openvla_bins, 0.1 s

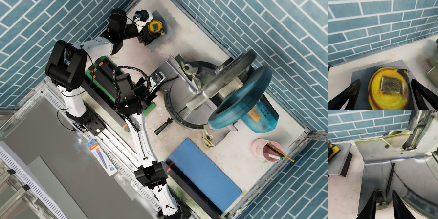R -23 -126 792, 64 -51 58, 61 79 1, 28. L -47 -391 820, 87 -35 34, 38 93 -1, 92. Camera 909, 0 -5 -100

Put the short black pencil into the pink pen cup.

128 128 128 128 128 128 76 114 137 120 126 127 129 255
